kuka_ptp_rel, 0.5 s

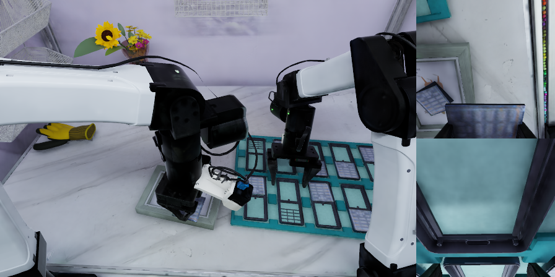R joints 16 116 77 -69 -7 20, 273 -205 23, -34 4 -94, -10 -100 0, 69. L joints -64 98 81 -73 0 40, 133 29 126, -1 1 -100, -97 25 1, 51. Camera -148 -32 558, 73 5 -68, 5 -100 -2

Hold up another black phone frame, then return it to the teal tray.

R: PTP_REL {A1 0.24, A2 0.33, A3 0.29, A4 -0.28, A5 0.46, A6 0.10}
R: GRIP(46.8)
L: PTP_REL {A1 -2.34, A2 4.23, A3 3.75, A4 0.54, A5 0.05, A6 -2.39}
L: GRIP(47.0)
